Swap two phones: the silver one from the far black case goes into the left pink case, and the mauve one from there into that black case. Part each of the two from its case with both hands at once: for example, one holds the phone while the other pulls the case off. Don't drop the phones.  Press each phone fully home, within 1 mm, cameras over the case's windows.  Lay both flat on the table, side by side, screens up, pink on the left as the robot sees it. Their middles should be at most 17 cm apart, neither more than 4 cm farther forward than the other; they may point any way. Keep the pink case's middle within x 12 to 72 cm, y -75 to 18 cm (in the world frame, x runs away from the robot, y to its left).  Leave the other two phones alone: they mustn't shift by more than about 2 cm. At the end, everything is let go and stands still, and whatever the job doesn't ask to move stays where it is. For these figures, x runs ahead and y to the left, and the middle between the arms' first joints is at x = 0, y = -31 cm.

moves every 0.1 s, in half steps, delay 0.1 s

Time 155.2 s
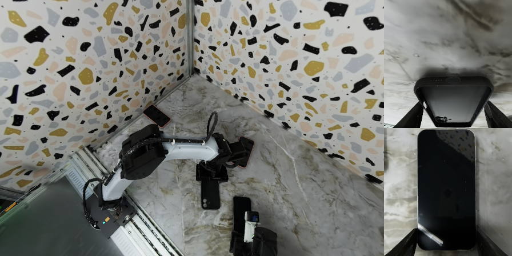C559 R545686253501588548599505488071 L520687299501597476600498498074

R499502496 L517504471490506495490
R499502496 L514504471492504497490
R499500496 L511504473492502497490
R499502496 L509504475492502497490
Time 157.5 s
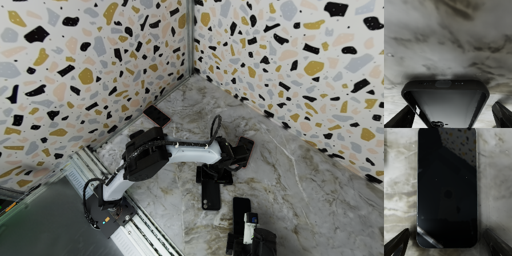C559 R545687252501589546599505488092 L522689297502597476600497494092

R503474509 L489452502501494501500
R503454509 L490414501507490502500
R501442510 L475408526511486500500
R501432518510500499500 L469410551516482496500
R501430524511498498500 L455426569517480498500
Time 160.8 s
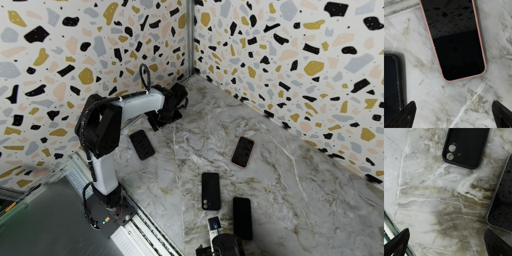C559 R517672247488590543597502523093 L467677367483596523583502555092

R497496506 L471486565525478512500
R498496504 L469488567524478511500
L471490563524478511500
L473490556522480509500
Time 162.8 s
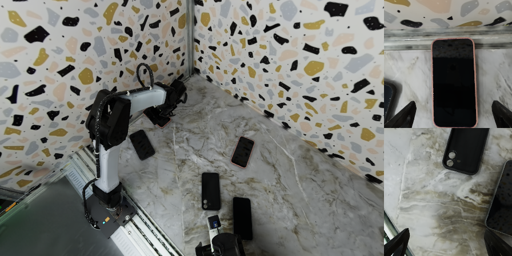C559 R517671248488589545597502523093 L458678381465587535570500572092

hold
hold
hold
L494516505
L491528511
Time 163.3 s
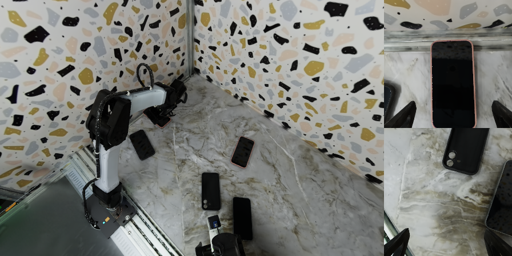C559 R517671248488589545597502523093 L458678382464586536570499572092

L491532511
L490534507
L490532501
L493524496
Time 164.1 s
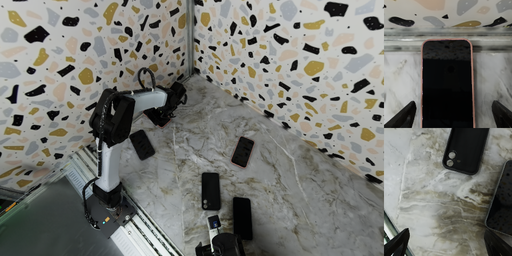C559 R517671248488589545597502523093 L458684384465586537569497573092

L492528494494502503500
L492526491
L492520491
L492514491
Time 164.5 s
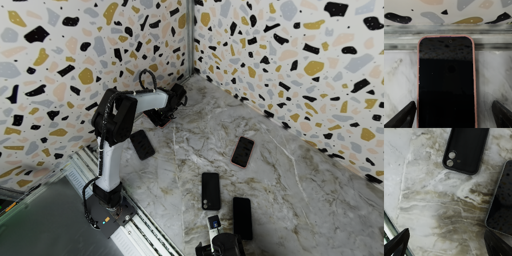C559 R517671248488589545597502523093 L458687384465586536569498573092

L492512494
L492510491
L492510491
L492508491
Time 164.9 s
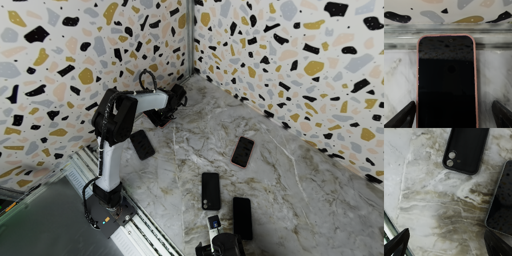C559 R517671248488589545597502523093 L458687384465586536569498572092

L494506497
L497504497
hold
hold
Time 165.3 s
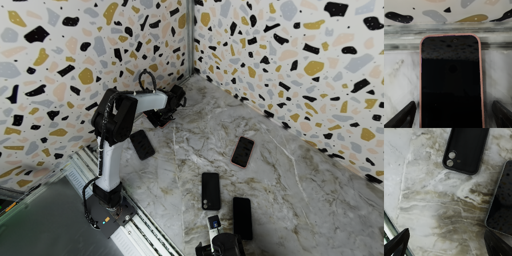C559 R517671248488589545597502523093 L457688383464586535569500572092

hold
hold
L501500499500500497468
L501500499500500497468
L503500500500500497483
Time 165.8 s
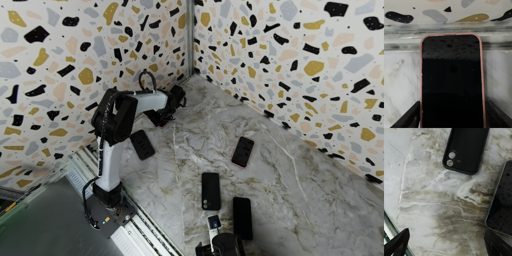C559 R517671248488589545597502523093 L457688383464586535569500572076

L503500500500500497487
L503500500500500497487
L503500500500500497487
L503474500500508497490
L503446500500516497490
L506438480499532499490
L511430462501544499490
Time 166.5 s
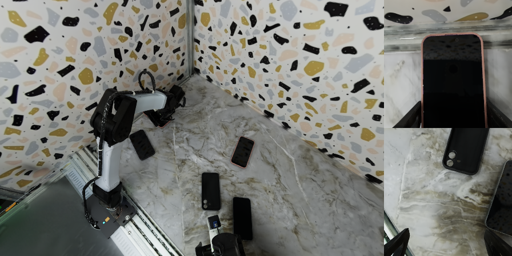C559 R517671248488589545597502523093 L457688382466587535572501569074

L514436451506552497490
L521446458510556496490
L532458464512560495490
L535464467513560496490
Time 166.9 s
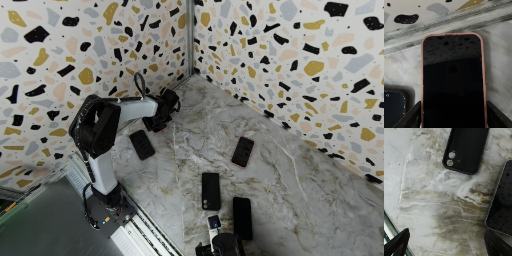C559 R517671248488589545597502523093 L455683370474589537586504551074

L536466469514560495490
L538462470516560493490
L538462473516560491490
L541462473516560491490
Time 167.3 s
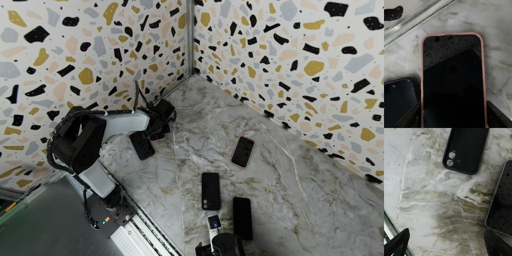C559 R517671248488589545597502523093 L457684359487590541597503524074

L541462473516560491490
L542464472516560491490
L541464470516560491490
L542466469515560489490
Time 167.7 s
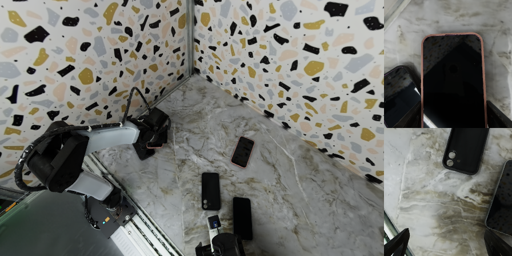C559 R517671248488589545597502523093 L458683349501590543600501496074

L542466469515560489490
L542466469515562489490
L544466468515562489490
L544466468513562488490
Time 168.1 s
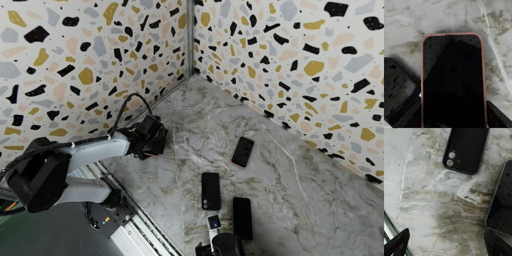C559 R517671248488589545597502523093 L459683339514591540595500468074

L545468466512562489490
L542470463512562489490
L538474459510562490490
L534476454509562492490
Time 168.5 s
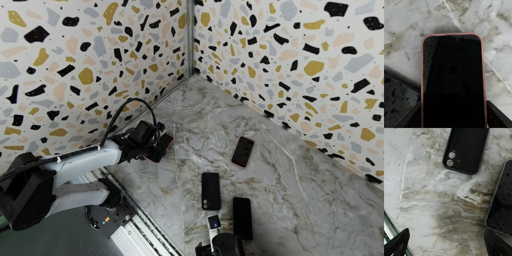C559 R517671248488589545597502523093 L462682331527590535582498443074

L536476453507564490490
L536474453507564490490
L536476453507564490490
L533476453507564490490
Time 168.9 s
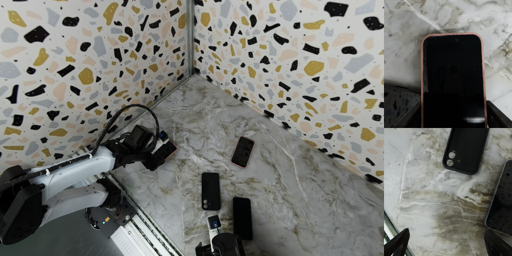C559 R517671248488589545597502523093 L463681323536590526563497422074

L533478450506564489490
L533478450505564490490
L533478450503564489490
L533478450503566489490
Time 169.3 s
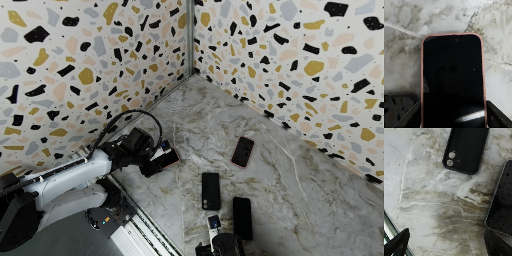C559 R517671248488589545597502523093 L464681315542590514539496408074

L533476450505566487490
L533474450505566485490
L533472453505566485490
L533470453502564485490
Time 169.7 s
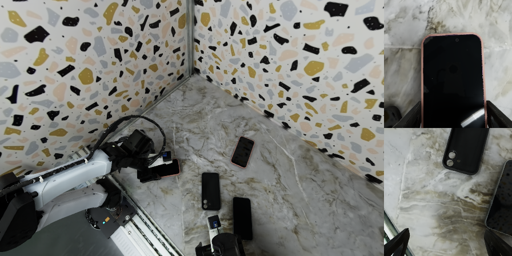C559 R517671248488589545597502523093 L464682307544590500511495401074

L533470456502566485490
L534468457502564485490
L535464462503564483490
L535464462502564482490
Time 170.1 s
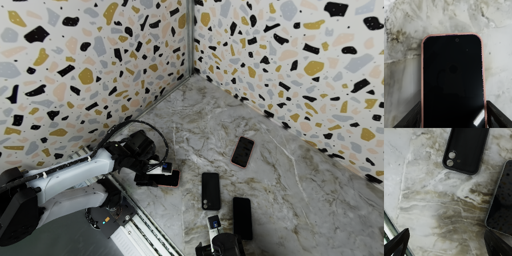C559 R517671248488589545597502523093 L464683300542590486482493402074

L532466462501564483490
L531468460498564483490
L530470459498564483490
L528470460496562484490
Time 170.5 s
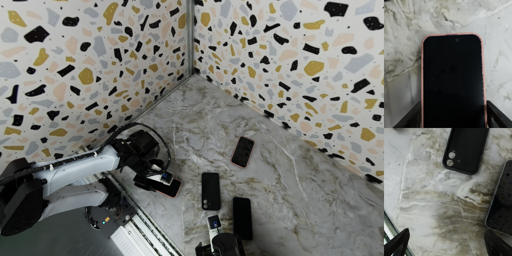C559 R517671248488589545597502523093 L464682295536590474454493412074

L528480460496562484490
L527490461495560486490
L524498464493556484490
L525500471493548484490
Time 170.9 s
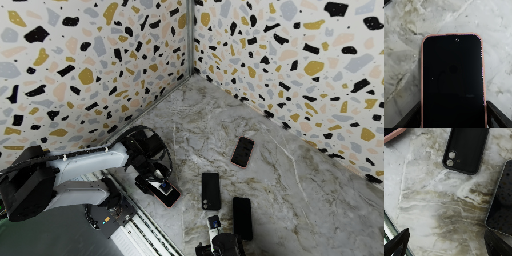C559 R517671248488589545597502523093 L465684290527589464430492429074

L529496478495542483490
L532490484496530481490
L531488490496524481490
L527490491495520486490
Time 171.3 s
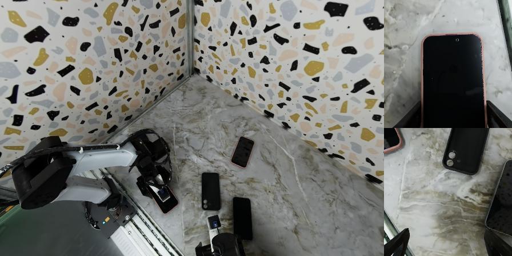C559 R517671248488589545597502523093 L465687288520589459418493444074

L523496492493520487490
L520494492493518490490
L516498491493512493490
L515500489493508493490
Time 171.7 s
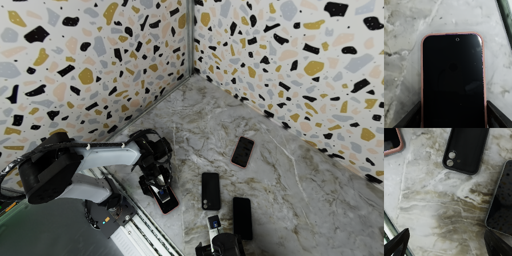C559 R517671248488589545597502523093 L466688288520588457414495450074

L515500489493506493490
L513500488493506493490
L510500488493506496490
L510498488493506496490
L510498488493506496490
L510498488493506496490
L510498488493506496490
L510500488493506496490
L510500488493506496490
L510498488493506496490
L510498488493506496490
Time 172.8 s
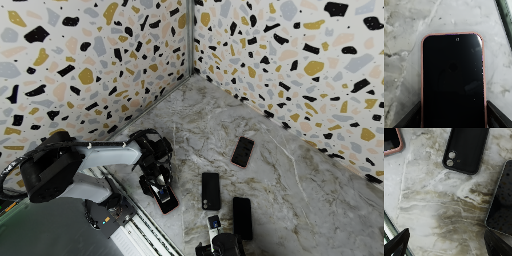C559 R517671248488589545597502523093 L466688289520588457413495451074

L510498488493506496490
L510498488493504496490
L506498492494504497490
L502500496497502500490
L502500496499502499520
L503500497499502499520
L504498496499502499515
L503496494
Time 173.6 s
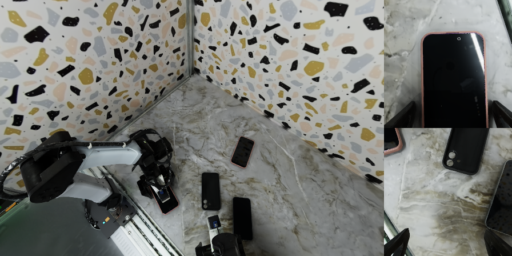C559 R517671248488589545597502523093 L466688289520588457413496451092

L503496494
L503496494
L502478496504500504500
L502460496514500509500
L490448515521498513500
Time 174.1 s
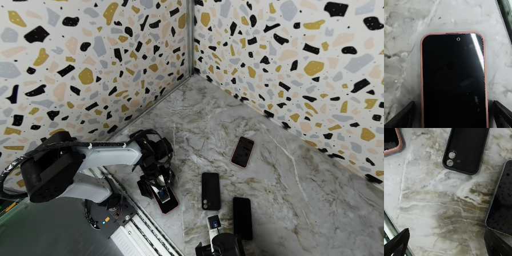C559 R517671248488589545597502523093 L466688288519589458412496452092

L479444536525494515500
L475464532510464526500
L475482518496434534500
L481492506482398542500
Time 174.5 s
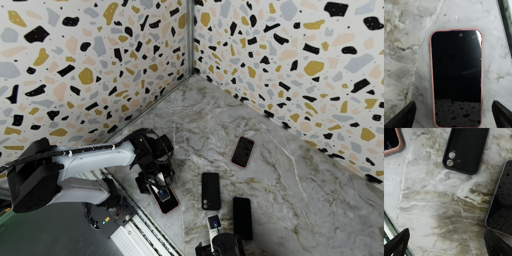C559 R517671248488589545597502523093 L466681291515593468415496448092

L491492505477370546500
L497490506474352549500
L501490507473342550500
R485502514500496500500 L501490507473338550500
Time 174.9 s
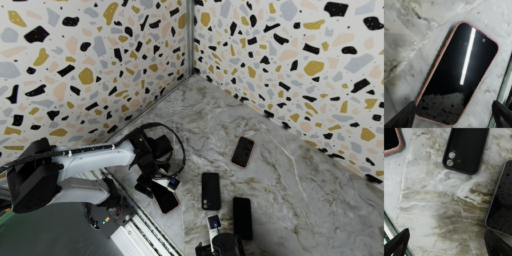C559 R517671248488589545597502523093 L465681290514593466459474413092

R469502529500492500500 L503490509473336550500
R456500541500488500500 L503490509473336550500
R450500549501488501500 L503490509473334550500
R450498552504488502500 L504490507473334550500
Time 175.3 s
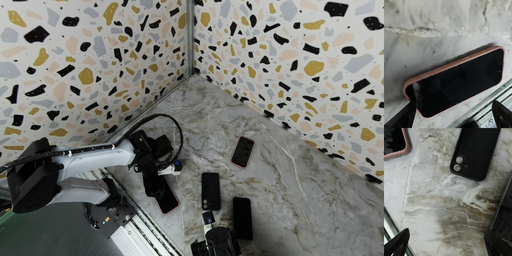C559 R512671251486589542596502527093 L466681291517592465536461415092

R450498552504488502500 L504490507473334550500
R450500552504488502500 L504490507473334550500
R450500552504488502500 L504490507473334550500
R452500551504488502500 L504490507476350544500
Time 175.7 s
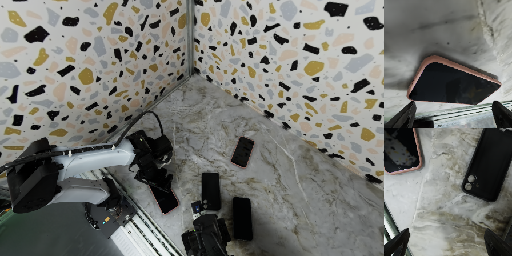C559 R505671259484589542594502533093 L467681292519592467591471472092

R455500545503488500500 L504490507480372538500
R463500534503490500500 L504490507485402528500
R477502522501492501500 L504494507495428521500
R488504511 L503498509504446516500
